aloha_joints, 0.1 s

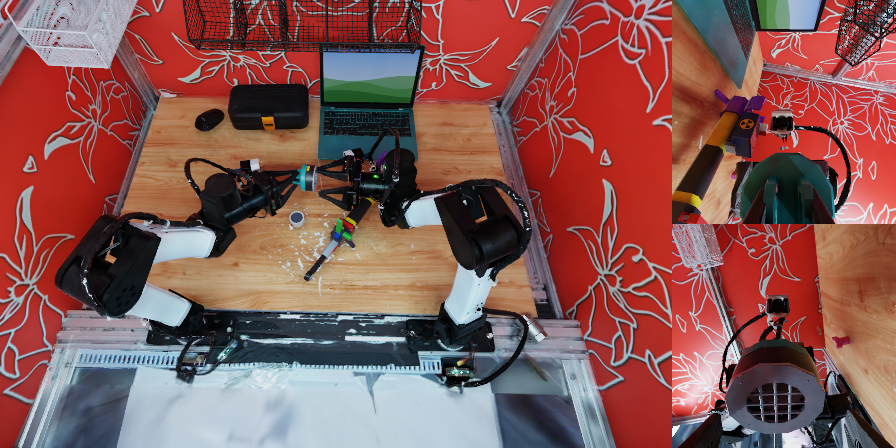R joints 25 106 44 57 -60 97, 315 2 169, 8 100 -5, -18 -3 -98, 76. L joints -24 85 25 54 28 -96, 324 72 171, 61 -78 -9, 17 2 99, 26. Camera -154 -33 869, 46 0 -89, 2 -100 1
[-0.412, 1.479, 0.432, 0.949, 0.481, -1.670, 0.27, 0.443, 1.843, 0.776, 1.002, -1.055, 1.690, 0.79]

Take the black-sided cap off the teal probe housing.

[-0.412, 1.479, 0.432, 0.949, 0.481, -1.669, 0.16, 0.458, 1.868, 0.810, 1.026, -1.030, 1.711, 0.78]
